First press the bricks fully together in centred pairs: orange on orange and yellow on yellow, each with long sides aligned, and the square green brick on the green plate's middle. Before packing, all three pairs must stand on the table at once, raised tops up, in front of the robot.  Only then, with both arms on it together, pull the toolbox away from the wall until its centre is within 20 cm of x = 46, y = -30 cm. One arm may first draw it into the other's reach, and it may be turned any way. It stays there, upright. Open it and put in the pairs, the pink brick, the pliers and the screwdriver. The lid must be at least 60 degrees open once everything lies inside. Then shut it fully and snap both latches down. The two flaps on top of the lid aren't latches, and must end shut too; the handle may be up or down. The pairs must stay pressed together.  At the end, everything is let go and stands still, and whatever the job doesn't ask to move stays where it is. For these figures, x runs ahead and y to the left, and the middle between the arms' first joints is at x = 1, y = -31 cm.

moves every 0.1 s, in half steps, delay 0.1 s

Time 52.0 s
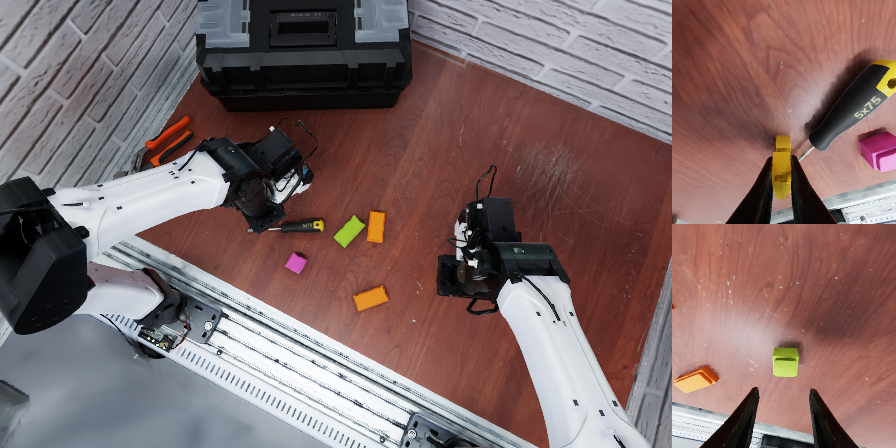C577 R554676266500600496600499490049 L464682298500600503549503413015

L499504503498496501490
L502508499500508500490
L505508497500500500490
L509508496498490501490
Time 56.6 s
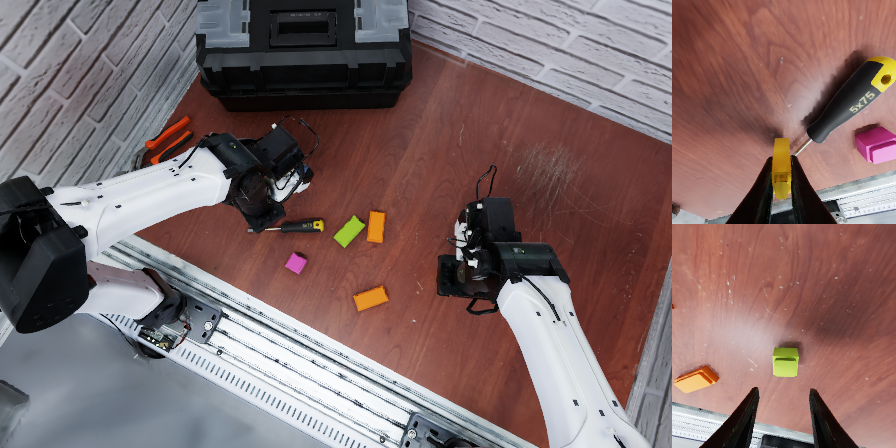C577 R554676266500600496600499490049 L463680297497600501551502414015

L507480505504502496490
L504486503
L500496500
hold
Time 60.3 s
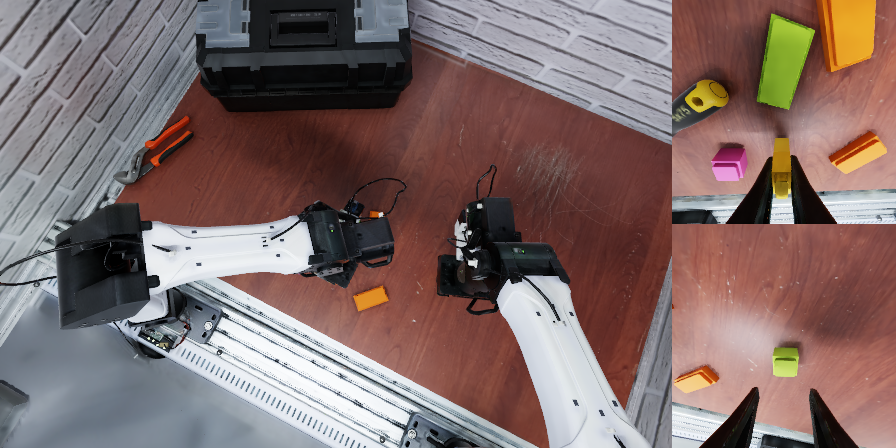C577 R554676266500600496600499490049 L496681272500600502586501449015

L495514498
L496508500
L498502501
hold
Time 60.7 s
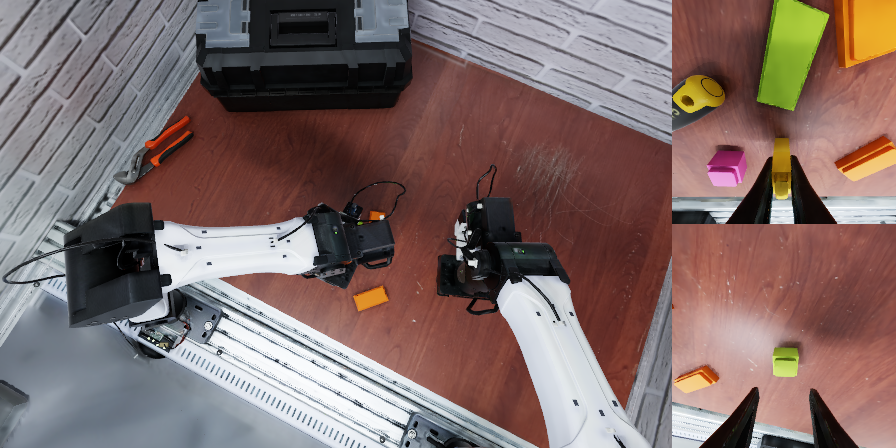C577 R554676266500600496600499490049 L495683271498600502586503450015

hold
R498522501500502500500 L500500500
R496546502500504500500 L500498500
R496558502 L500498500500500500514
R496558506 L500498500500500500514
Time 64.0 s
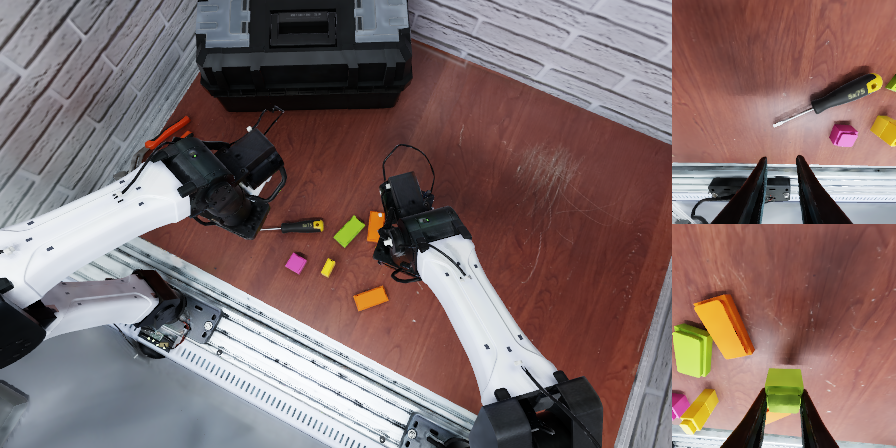C577 R528679279499600496591499460030 L457668291497600502587503451028

R450482520497526499490 L496492500
R453480517497526499490 L496492500
R456478515495528498490 L497494499
R449476523495530498490 L497496499
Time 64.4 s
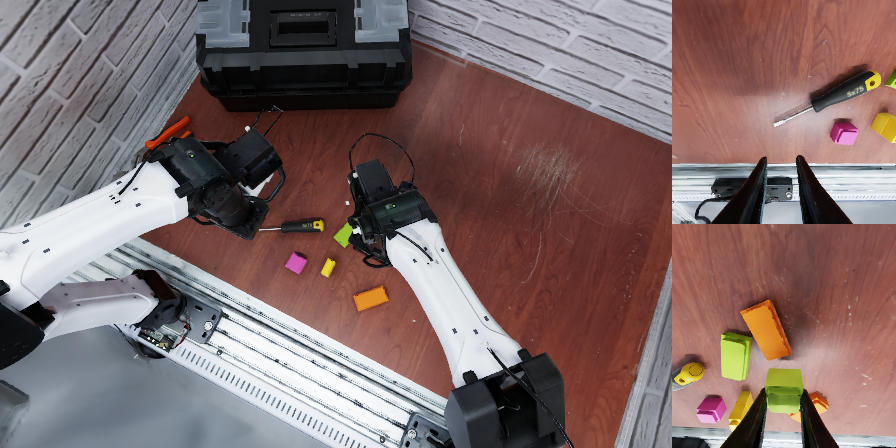C577 R519678284498600497586500449031 L457667291498600502586503450028

R451478518497526499490
R462484508495522498490
R476488501494520496490
R482490504495518498490
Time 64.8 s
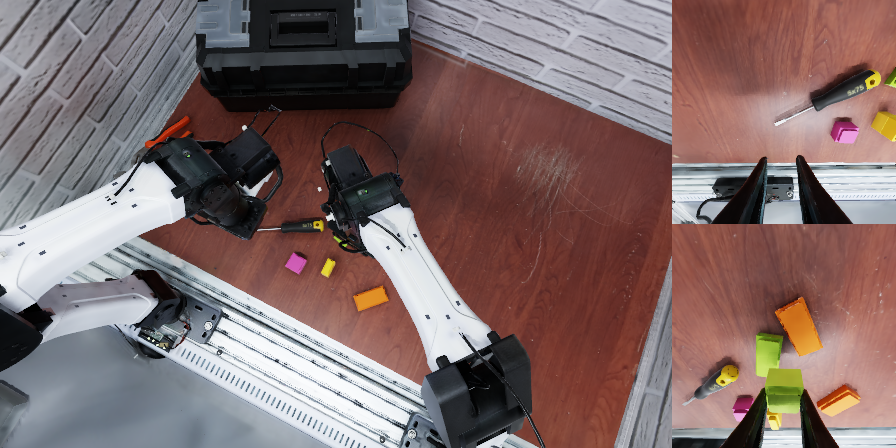C577 R510676288497600497581501441031 L456667291498600502586503449028

R486492503495514498490
R487490502496510497490
R487490502496508497490
R487490500496508497490
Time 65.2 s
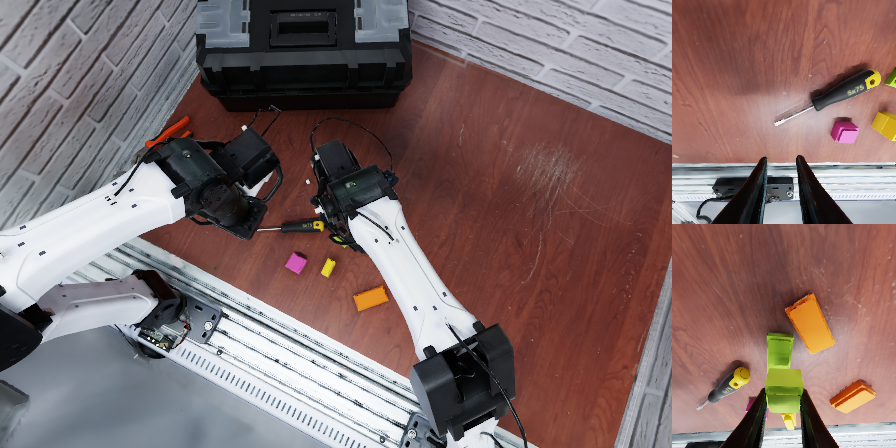C577 R507676290498600497577500436031 L456667291498600502586503449028

R489490501496508497490
R491492500496508497490
R499492498496506497490
R503492496
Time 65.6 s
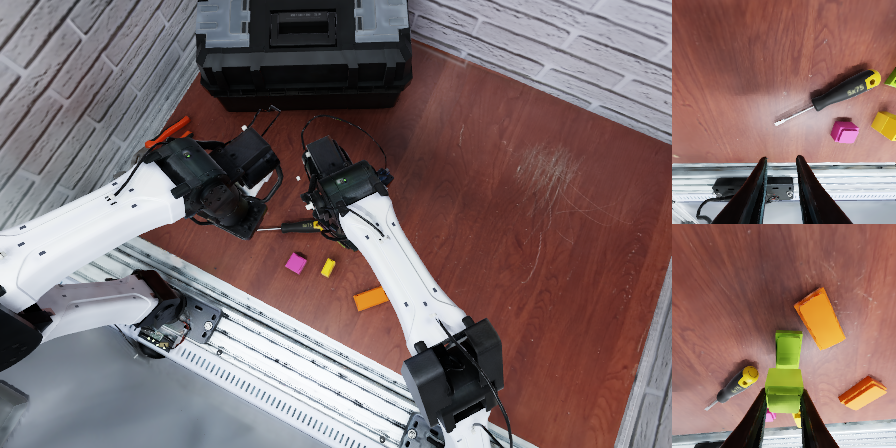C577 R505676291498600496575499434031 L456667291498600502586503449028

R506492495
R504490496
R504490496
R504490496
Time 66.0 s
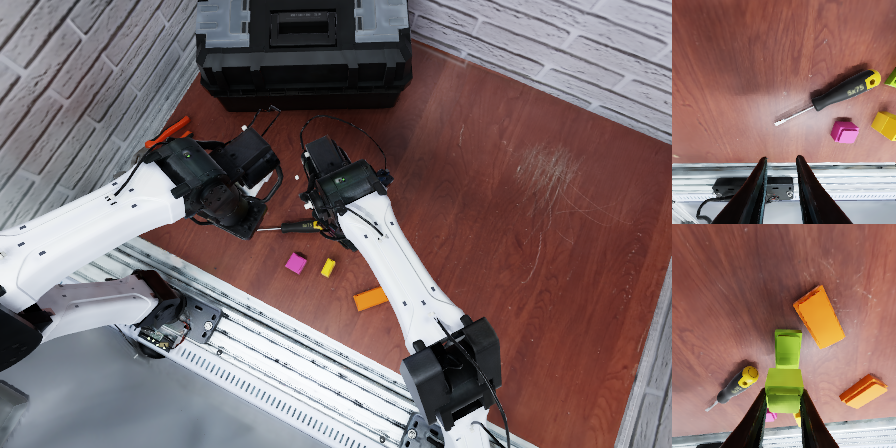C577 R505676290498600496574499433031 L456667291498600502586503449028

R504492498
R504496498
hold
hold
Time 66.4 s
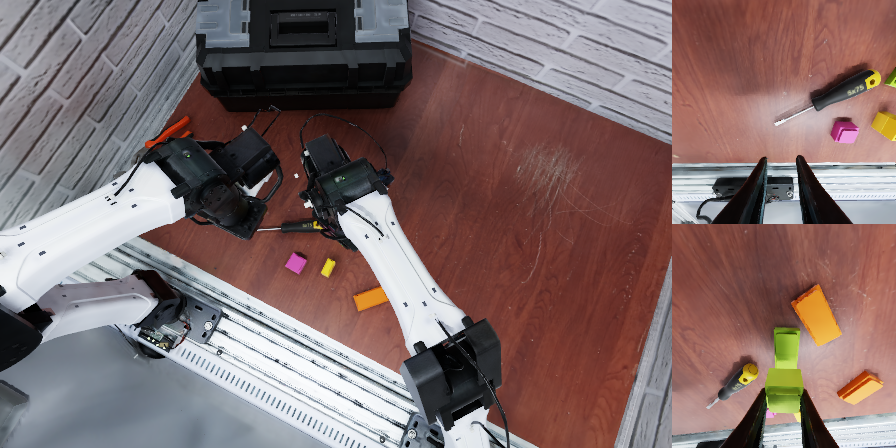C577 R505675290498600495574498433031 L456667291498600502586503449028

hold
R504508504
R508516507
R511520508
R512524510
R512526510
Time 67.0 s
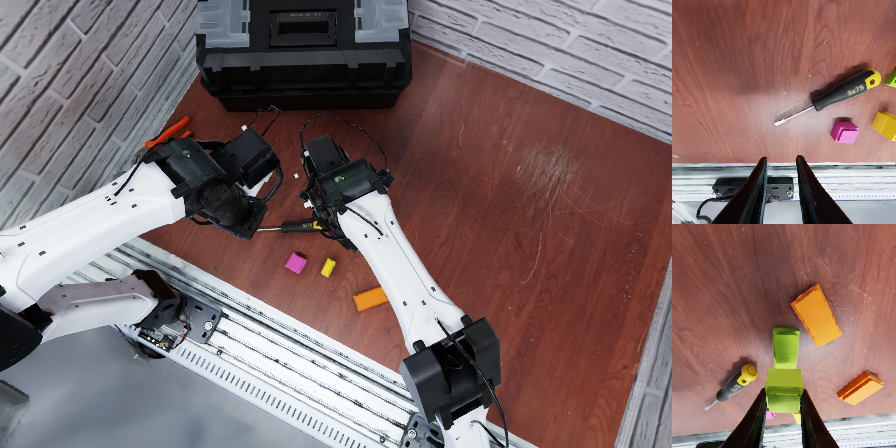C577 R505676290498600495574498433031 L456667291498600502586503449028

R512530510
R512532510
R512528510
R511520508
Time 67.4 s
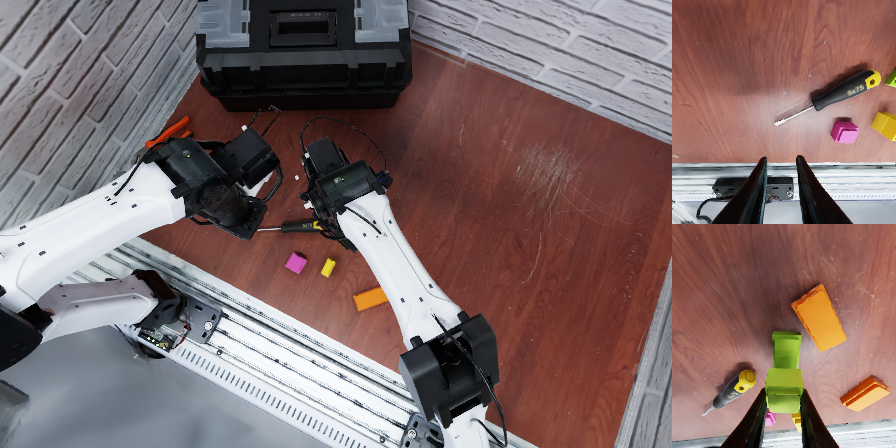C577 R506679290498600494574497433031 L456667291498600502586503449028

R511514508
R512512507
R512512507
R512512505
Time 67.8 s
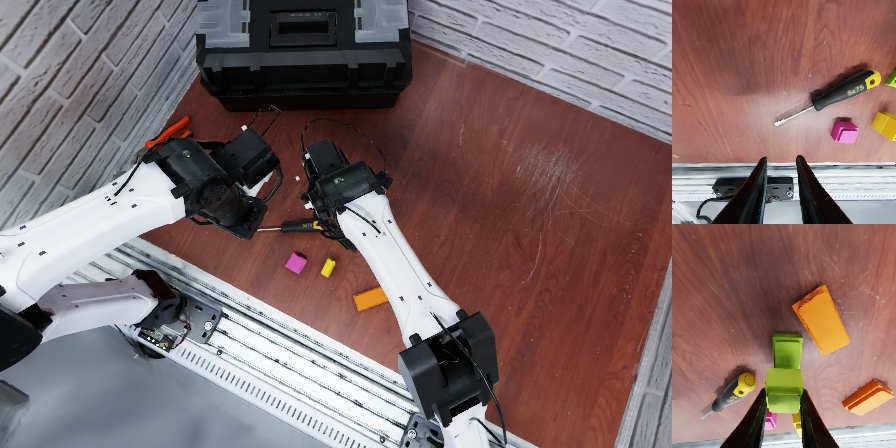C577 R506679290498600495574498433031 L456667291498600502586503449028

R510508506
R504504504
hold
hold
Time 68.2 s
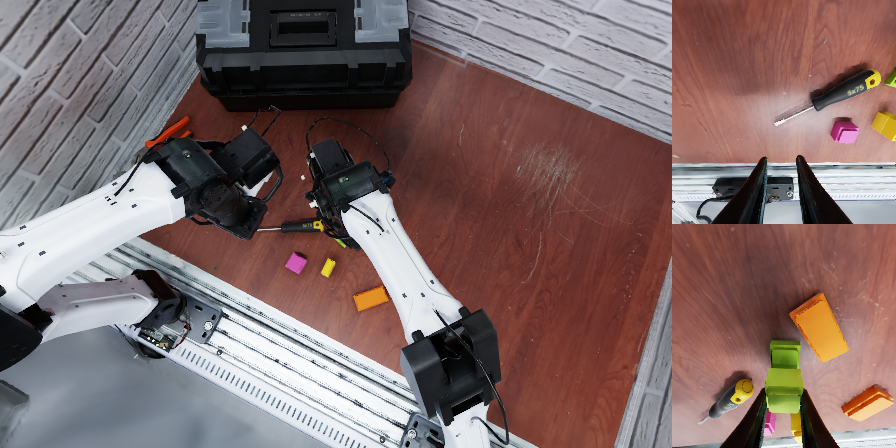C577 R507680291498600495574498433031 L456667291498600502586503449028

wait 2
R504506500
R507510501
R507512501
R505512502
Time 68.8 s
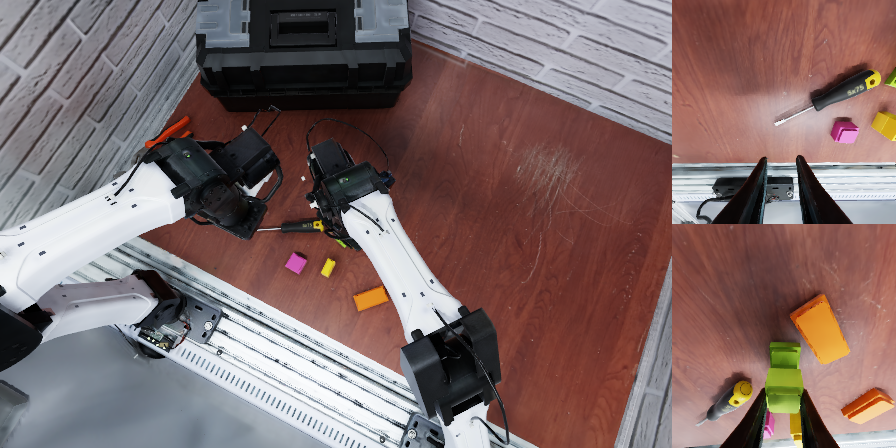C577 R507682291499600495575497433031 L456667291498600502586503449028

R502510504
R500508504
R500506504
R500506504
R500506504
R500506504
R502506504
R501506502
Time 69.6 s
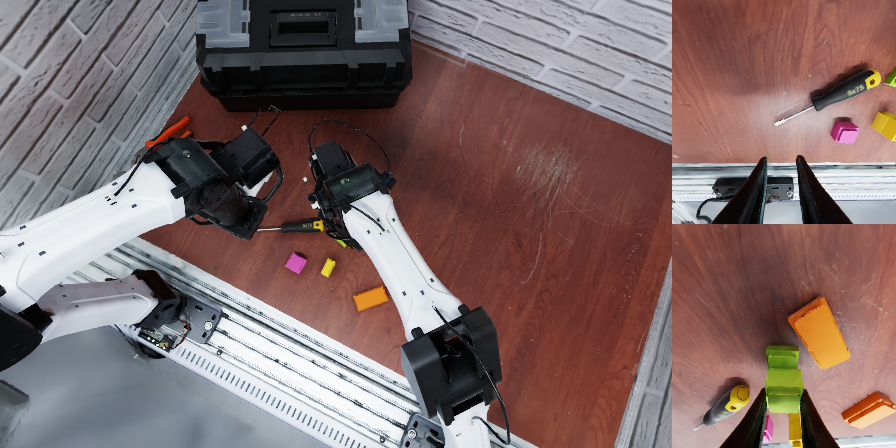C577 R508682291499600495575498433031 L456667291498600502586503449028

R501506502
R501506502
R500502504
R499500507
R498498510501496502490
R499498512501492502490
R498498510500502500490
R496498511498514501490
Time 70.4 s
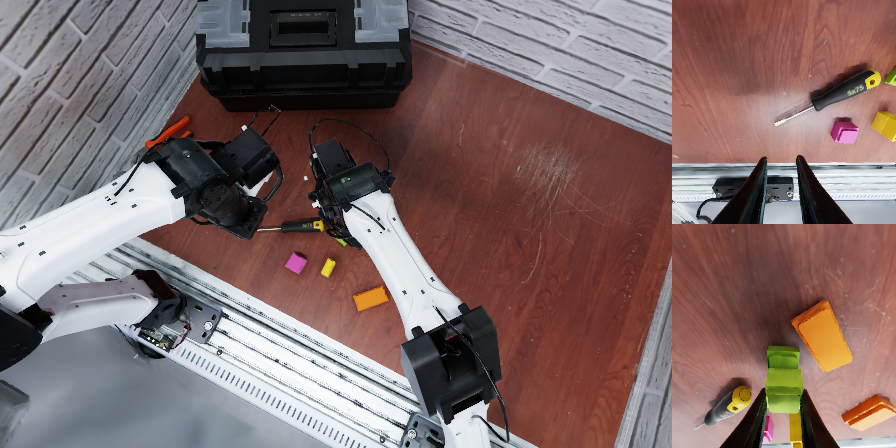C577 R508682292498600496576498435031 L456667291498600502586503449028

R496498511498506501490
R498502510498494501490
R498500505498502501490
R497500504498512501490
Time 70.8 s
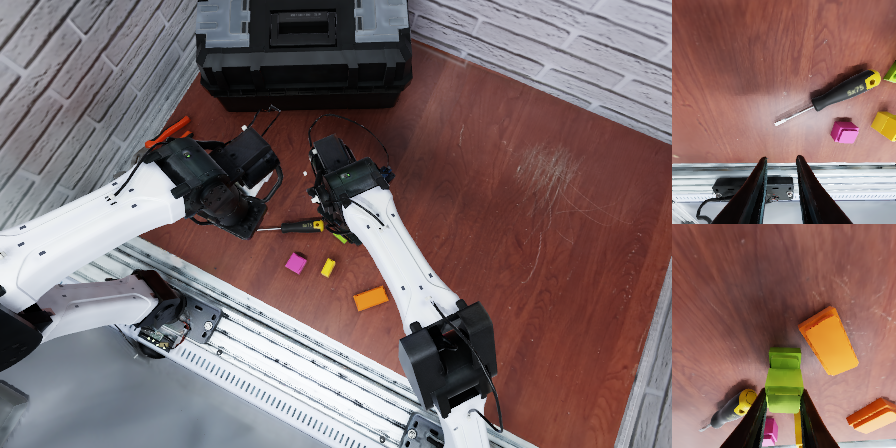C577 R507682294498600496575499434031 L456667291498600502586503449028

R499500498497510499490
R499500494497502499490
R501500493
R501500493
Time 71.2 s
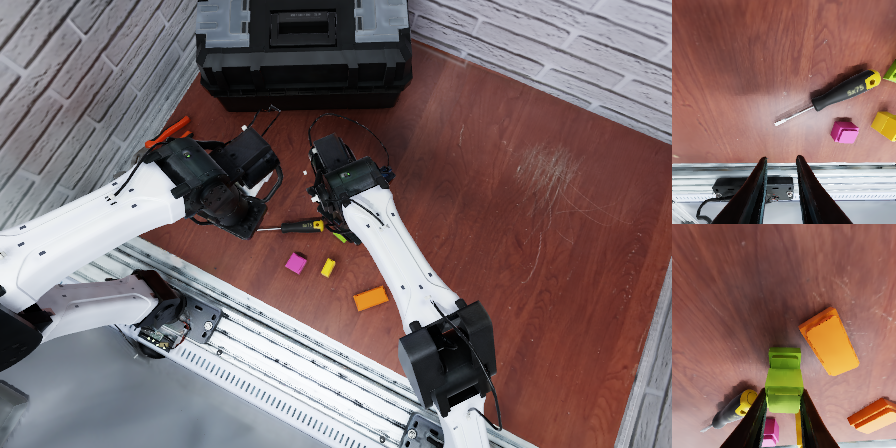C577 R507682294498600496574499433031 L456667291498600502586503449028

R501500493
R501500493
R500500500500500500490
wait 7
R500514500
R500530500497500499490
R500550500
R500570500
R501574497
R501586497
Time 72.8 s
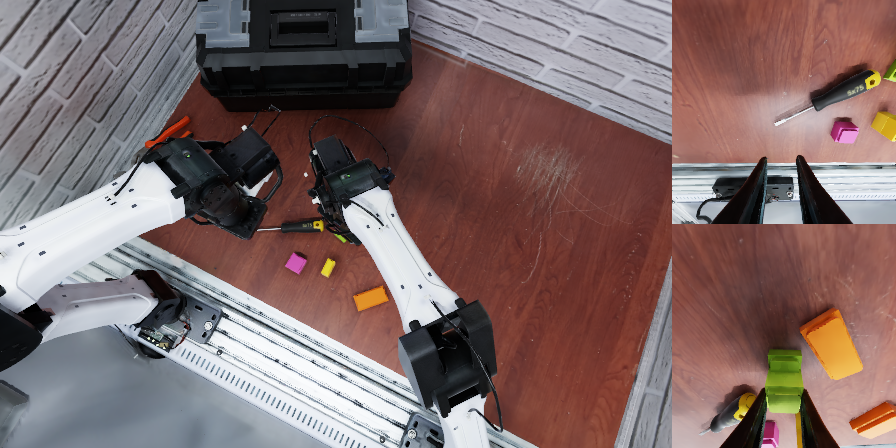C577 R507683294497600497574500433031 L456667291498600502586503449028

R501586497491500500490
R501584497487500502490
R500584496487500502490
R500584496489500501490
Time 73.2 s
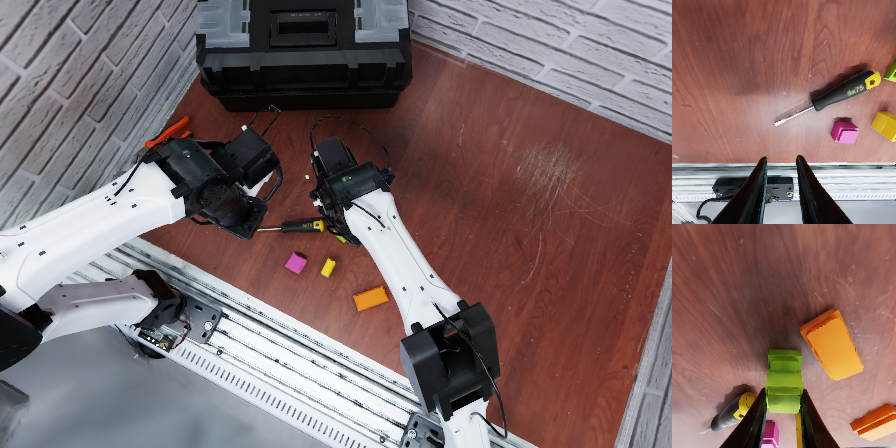C577 R507683294497600498574501433031 L456667291498600502586503449028

R500584496494500496490
R501584497498500492490
R501584497498500492490
R501584497498502492490
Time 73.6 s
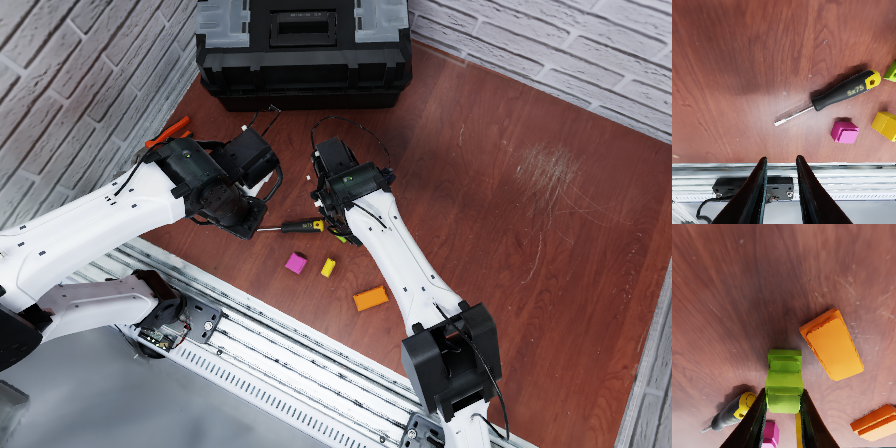C577 R507683294496600499574502433031 L456667291498600502586503449028

R504560498495502494490
R504536498491502495490
R504512498491500495490
R501488497491500495490
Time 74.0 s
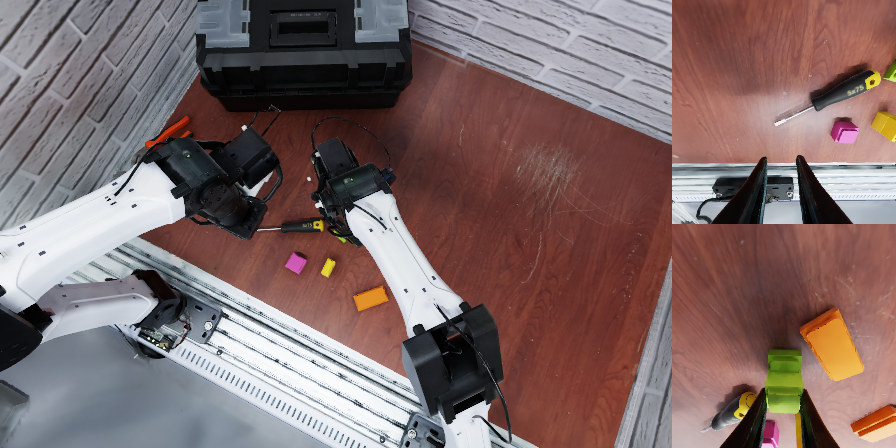C577 R507683294496600498574501433031 L456667291498600502586503449028

R500478496494500496490
R499468498
R501462497
R501458497
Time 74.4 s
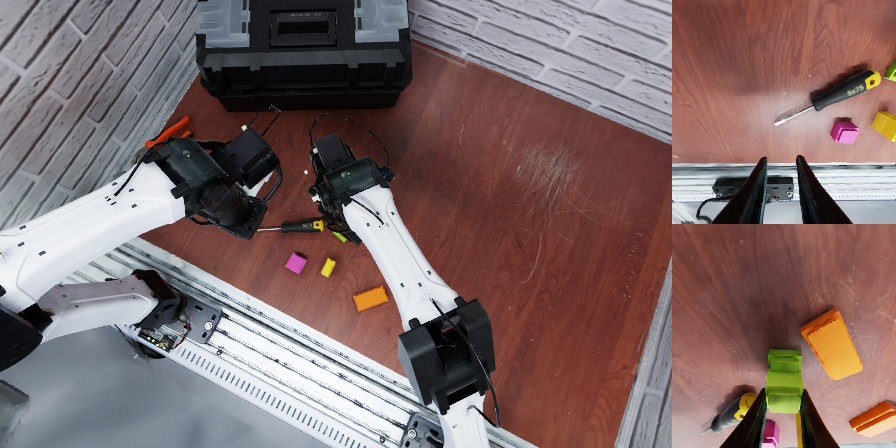C577 R507683294498600495574499433031 L456667291498600502586503449028

R499462498
R499468498
R499472498
R500474500
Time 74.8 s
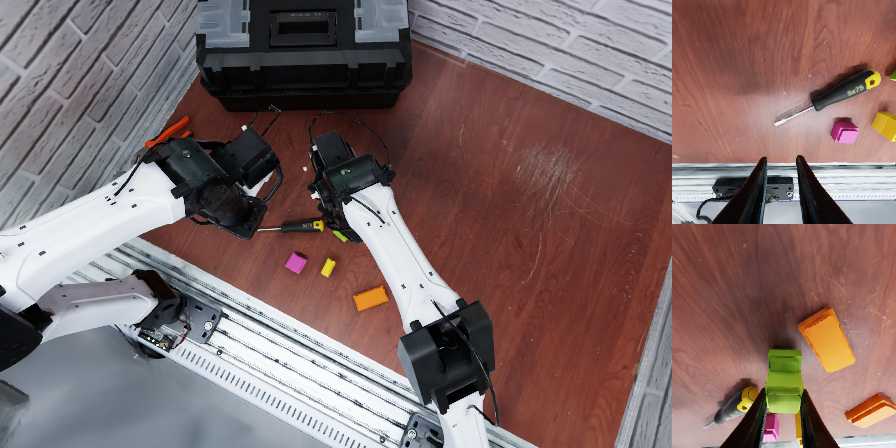C577 R507681294498600495574498433031 L456667291498600502586503449028

R498476501
R498476501
R498478501
R500484500
